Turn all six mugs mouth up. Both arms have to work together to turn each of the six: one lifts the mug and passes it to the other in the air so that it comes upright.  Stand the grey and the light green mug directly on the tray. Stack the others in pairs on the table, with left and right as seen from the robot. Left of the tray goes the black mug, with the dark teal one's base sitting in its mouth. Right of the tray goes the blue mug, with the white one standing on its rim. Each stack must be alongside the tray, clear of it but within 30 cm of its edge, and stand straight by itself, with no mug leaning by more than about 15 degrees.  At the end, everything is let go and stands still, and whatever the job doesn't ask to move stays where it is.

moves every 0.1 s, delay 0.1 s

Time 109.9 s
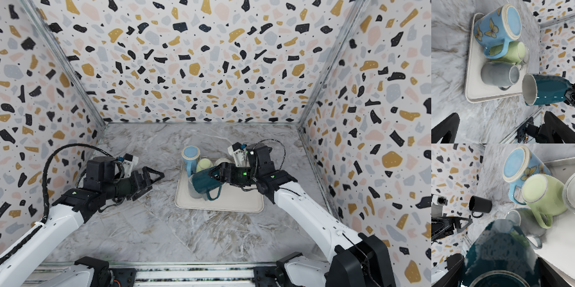C550 R507651341421552532560577522075 L456656337569553549558419506094

R478449509502500533490 L533466500510505471500
R481453509501500532490 L530464499510506471500
R483457509500500532490 L528463498510506471500
R487460508499500530490 L525463497510507472500
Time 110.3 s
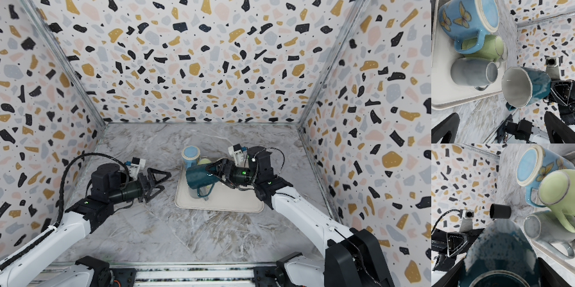C550 R503649343412535533540591509075 L465654336581534548537407503094

R489459508501500528490 L522465497509508474500
R492456506505499524490 L517466497508508479500
R494455505508498521490 L514466496508508483500
R496455504509498518490 L513468494508508486500
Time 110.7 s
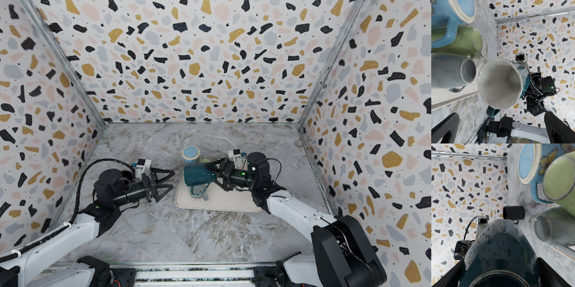C550 R501651344408523533522597494075 L471650336588515545517401501094

R497458504510498516490 L512474493507508488500
R498462503509498515490 L511479493505507490500
R499465502509499514490 L510481493505507491500
R499466502509499513490 L509482493505507492500
